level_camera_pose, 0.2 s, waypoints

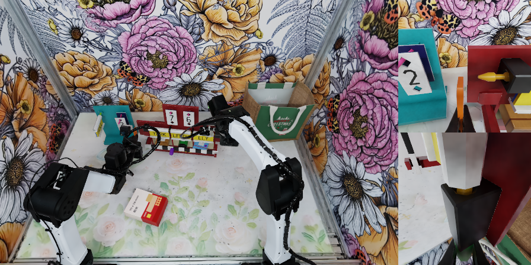R 139 705 582, 28 84 46, 10 -50 86, 17. L -261 754 616, 12 16 98, 99 1 -12, 4. Camera 885, 1 76 65, 100 -1 0
R535676396528584546510450586017 L435688404512516598599501488004

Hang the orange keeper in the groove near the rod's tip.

R534676396527585546510450586004 L436683405512508599599499488000
